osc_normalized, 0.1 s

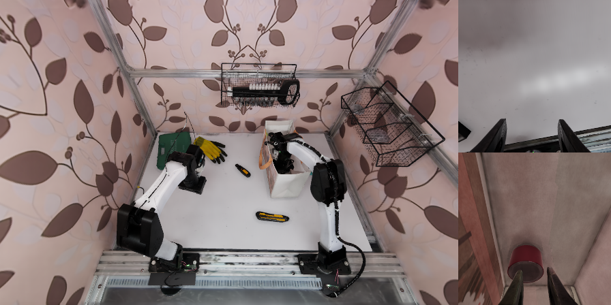R 395 -173 58, -7 -1 -100, 12 -99 0, 23. L 263 232 140, 8 -3 -100, -28 -96 0, 53. Camera -127 76 891, 62 1 -78, 1 -100 -1

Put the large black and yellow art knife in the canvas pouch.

[0.021, 0.004, 0.137, 0.002, -0.064, -0.001, 0.52, 0.000, 0.000, 0.000, 0.000, 0.000, 0.000, -0.15]
